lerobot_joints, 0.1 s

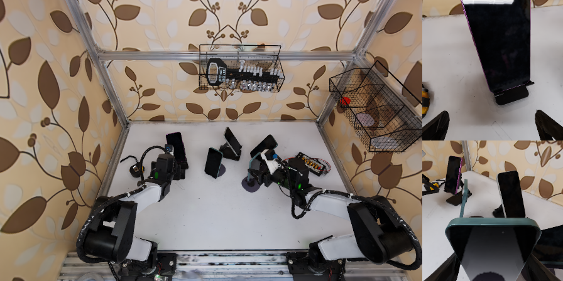R joints 18 80 26 34 -24 -9, 336 -116 144, 69 67 -28, 70 -72 0, 71. L joints -14 80 33 7 -13 -4, 371 254 95, 80 4 -60, -1 -100 -8, 93. Camera -162 77 885, 65 -1 -76, -1 -100 0
{"right_j1.pos": 18.0, "right_j2.pos": 79.5, "right_j3.pos": 26.3, "right_j4.pos": 34.0, "right_j5.pos": -23.8, "right_j6.pos": -8.7, "right_grip.pos": 76, "left_j1.pos": -13.8, "left_j2.pos": 79.7, "left_j3.pos": 33.3, "left_j4.pos": 7.2, "left_j5.pos": -13.3, "left_j6.pos": -4.4, "left_grip.pos": 100}

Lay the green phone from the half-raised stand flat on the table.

{"right_j1.pos": 18.4, "right_j2.pos": 74.6, "right_j3.pos": 28.8, "right_j4.pos": 24.3, "right_j5.pos": -23.3, "right_j6.pos": -8.6, "right_grip.pos": 32, "left_j1.pos": -20.1, "left_j2.pos": 80.7, "left_j3.pos": 50.7, "left_j4.pos": -18.2, "left_j5.pos": -12.8, "left_j6.pos": -2.5, "left_grip.pos": 100}
